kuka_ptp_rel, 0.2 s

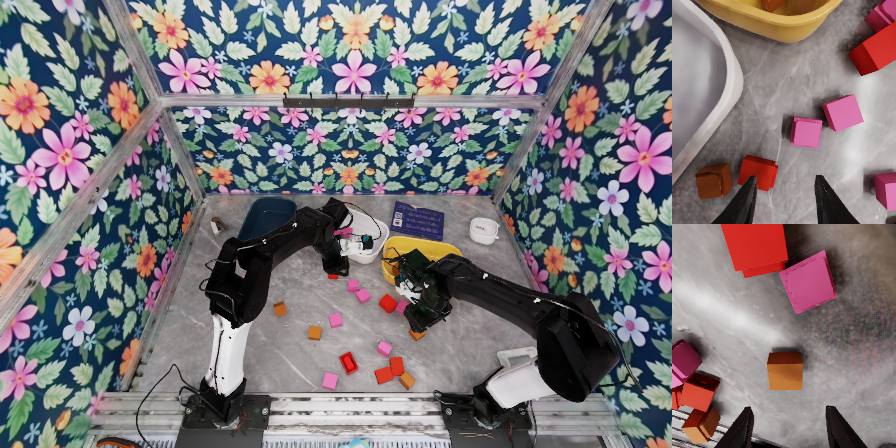R joints 34 83 54 -60 0 2, 194 -179 72, -1 -1 -100, 52 -85 0, 52. L joints -31 117 94 -52 17 48, 360 27 87, 5 -37 -93, -99 -14 0, 45. Camera -152 50 875, 65 0 -76, 0 -100 0

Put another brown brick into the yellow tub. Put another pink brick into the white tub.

R: PTP_REL {A1 -0.02, A2 0.09, A3 -0.63, A4 0.88, A5 0.05, A6 -0.20}
R: GRIP(51.6)
L: PTP_REL {A1 -0.34, A2 0.24, A3 -0.99, A4 0.49, A5 0.37, A6 1.59}
L: GRIP(44.5)
